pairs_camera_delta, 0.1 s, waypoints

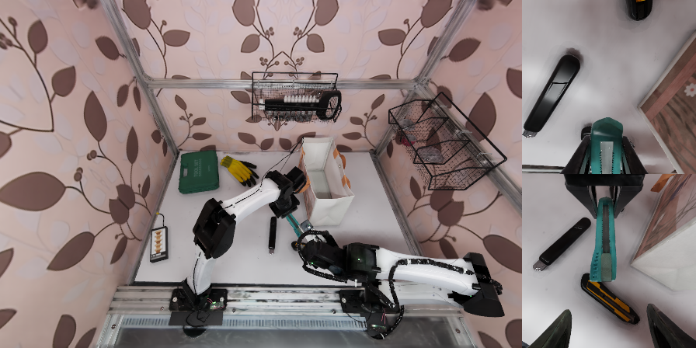R 176 237 756, -21 -7 97, 82 -55 13, 66. L 105 159 870, 22 55 80, 84 -52 13, 26. Camera 891, -1 -62 -78

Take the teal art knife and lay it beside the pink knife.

R: position x=-6 y=-12 z=-5 rotation rx=+2.1 ry=-1.0 rz=+2.0 grip=+1 | L: position x=+1 y=-1 z=+2 rotation rx=+0.0 ry=+0.3 rz=+0.7 grip=-26
